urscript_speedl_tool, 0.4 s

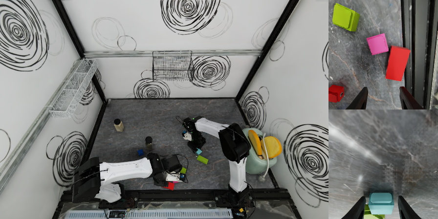R 214 878 402, 17 96 -20, 76 0 65, 50. L -1 824 214, 14 99 7, -12 8 -99, 50. Camera 894, 0 76 65, 100 0 0

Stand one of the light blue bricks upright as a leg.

speedl(in_tool([0.000, 0.000, 0.000, 0.00, 0.00, 0.00]), a=5) # right
rq_move(120) # right
speedl(in_tool([0.041, 0.018, 0.016, -0.08, -0.12, 0.21]), a=5) # left
rq_move(121) # left
